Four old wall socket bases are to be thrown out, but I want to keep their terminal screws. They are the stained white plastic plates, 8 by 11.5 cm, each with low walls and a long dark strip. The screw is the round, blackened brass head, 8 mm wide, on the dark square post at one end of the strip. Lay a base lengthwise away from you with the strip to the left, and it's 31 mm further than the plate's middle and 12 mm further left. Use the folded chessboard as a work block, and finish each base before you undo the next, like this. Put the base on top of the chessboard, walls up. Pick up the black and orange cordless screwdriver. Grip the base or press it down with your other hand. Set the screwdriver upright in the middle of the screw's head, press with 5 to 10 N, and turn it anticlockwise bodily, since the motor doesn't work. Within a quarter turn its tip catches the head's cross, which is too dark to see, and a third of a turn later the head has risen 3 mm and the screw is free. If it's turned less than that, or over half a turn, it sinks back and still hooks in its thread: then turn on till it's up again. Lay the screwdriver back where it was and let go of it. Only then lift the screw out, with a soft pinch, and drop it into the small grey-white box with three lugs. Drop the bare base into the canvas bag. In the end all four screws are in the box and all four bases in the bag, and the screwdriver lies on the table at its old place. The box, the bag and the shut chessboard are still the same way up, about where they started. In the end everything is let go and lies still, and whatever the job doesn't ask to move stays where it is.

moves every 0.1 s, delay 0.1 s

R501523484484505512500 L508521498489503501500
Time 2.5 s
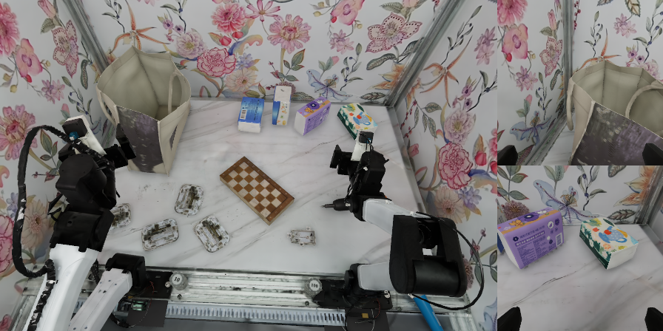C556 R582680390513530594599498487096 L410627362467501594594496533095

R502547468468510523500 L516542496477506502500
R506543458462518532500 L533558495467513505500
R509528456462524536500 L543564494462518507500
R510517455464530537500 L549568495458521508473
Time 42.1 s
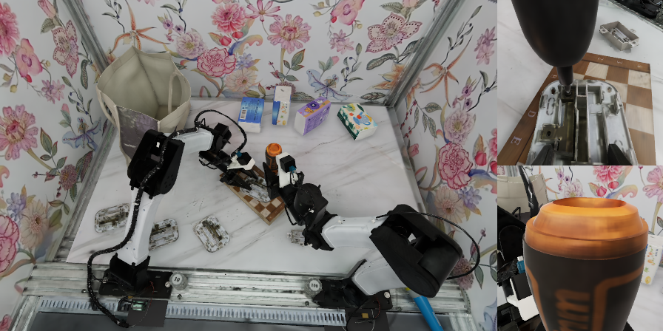C556 R515669369452503588588499548040 L506704368581541459455501411042

R493523485490455499490
R496520491492466499490
R499516497494475499490
R498499494501485500490
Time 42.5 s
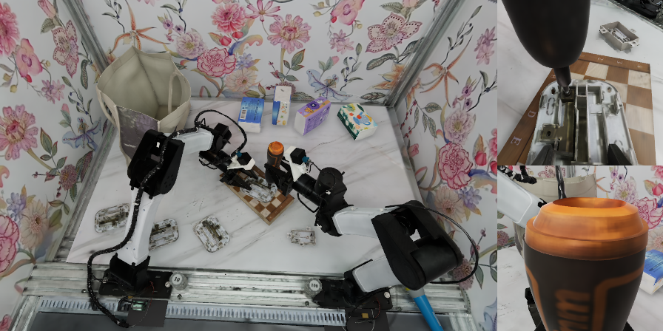C556 R514669369421503561561502579040 L506704368581541459455501411042

R497483493506491502490
R498486494506496501490
R499490497505497501490
R500490497504498501490
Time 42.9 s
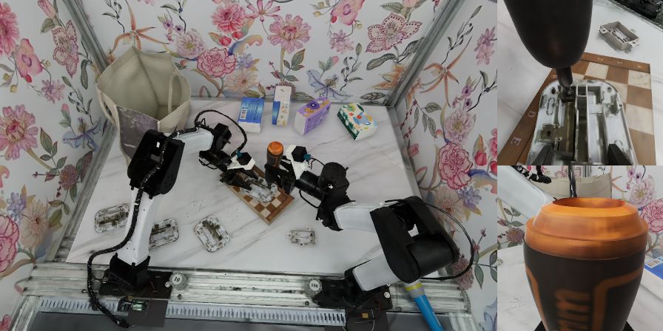C556 R514669368418503557557502582040 L506704368581541459455501411042

R500490497504498502490
R500490498504499502490
R500490498504499502490
R500490498504499502490
R500490498504499502490
R500490498504499502490
R500490498504499502490
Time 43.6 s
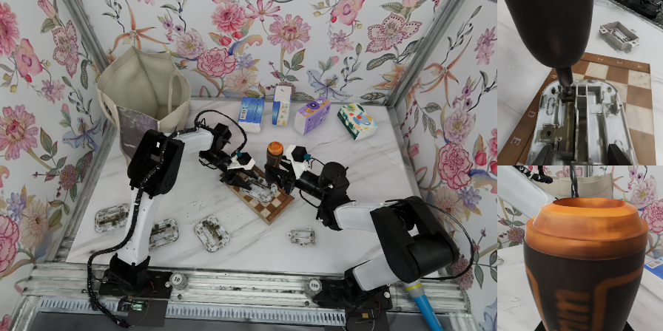C556 R514669368417503556556502583040 L506704368581541459455501411042

R500490498504499501490
R500491498503500501490
R500492499503500501490
R501494500
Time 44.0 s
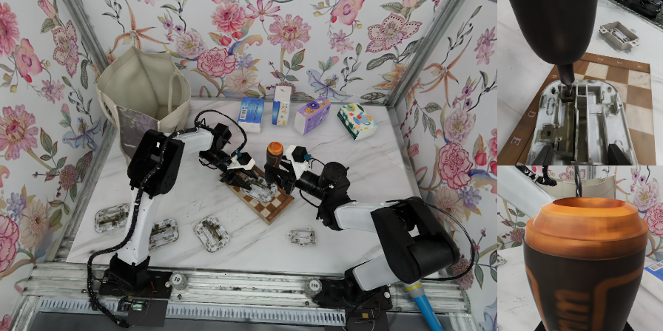C556 R514668367416502555555501584040 L506704368581541459455501411042

R501497501
hold
hold
hold
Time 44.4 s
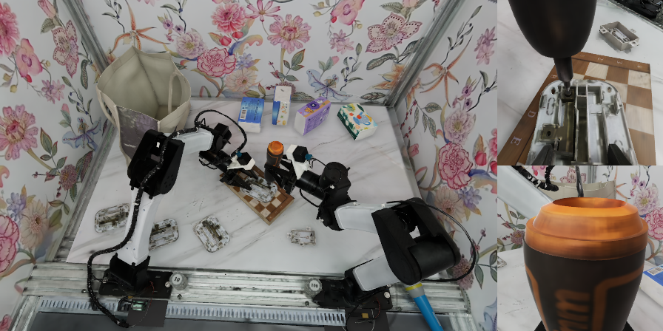C556 R514667367416501555555500584040 L506704368581541459455501411042

R518491513501523501490
R535482524501546502490
R539485517500562504490
R537499507496568505490
R524526502490566502490
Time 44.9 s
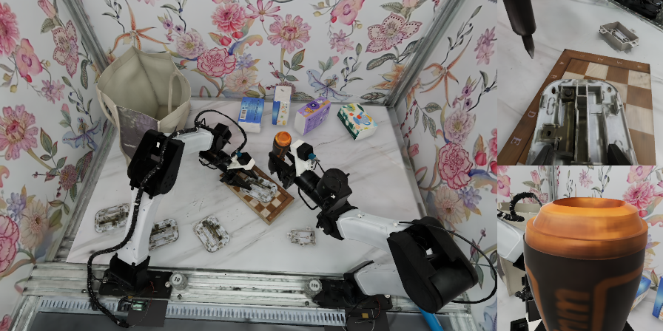C556 R517656369439491578579499561040 L506704368581541459455501411042

R516542502486566498490
R508541502488556495490
R501528501492546495490
R508512502497533498490
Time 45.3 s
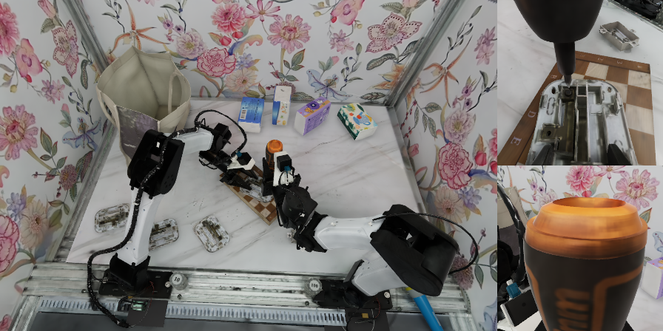C556 R514665369479501598598501521040 L506704368581541459455501411042

R517504503500522499490
R520504504500515499490
R512508502499509498490
R506511502498505496490
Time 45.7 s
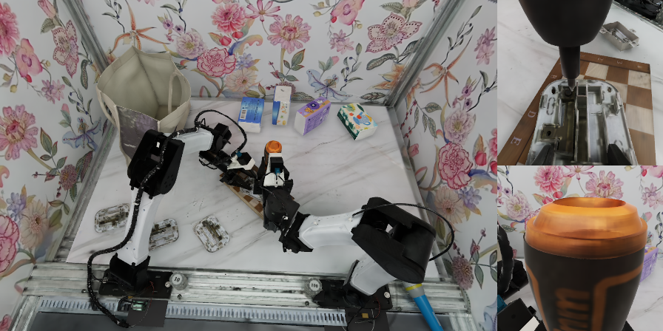C556 R516664369500499600600504500040 L506704368581541459455501411042

R502512502497503495490
R500511502497502495490
R499508501498501496490
R499506501498500497490
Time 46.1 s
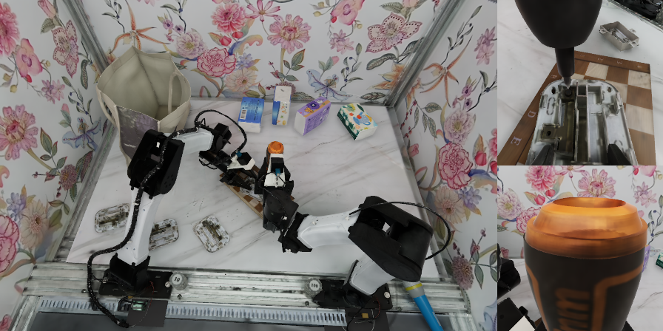C556 R517666369503500600600502497040 L506704368581541459455501411042

R499504500
R499502500
hold
hold
